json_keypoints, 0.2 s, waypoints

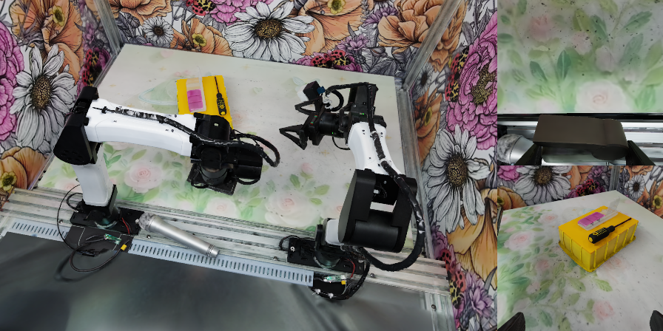R 275 -160 211, 30 89 -35, 95 -32 -1, 95. L 91 9 144, 27 12 -95, -8 -99 -15, 65. Camera -314 -138 852, 55 8 -83, 18 -98 2
{"right": {"points": [239.0, -266.0, 252.6, 220.8, -140.9, 211.3, 329.2, -178.1, 209.9]}, "left": {"points": [58.0, -5.3, 258.1, 87.4, -33.0, 137.3, 94.2, 51.2, 149.8]}}

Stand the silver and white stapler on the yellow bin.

{"right": {"points": [239.0, -266.0, 252.5, 221.0, -140.9, 211.1, 329.3, -178.3, 209.7]}, "left": {"points": [71.5, 16.1, 266.8, 125.5, 9.8, 157.6, 124.8, 53.4, 163.6]}}
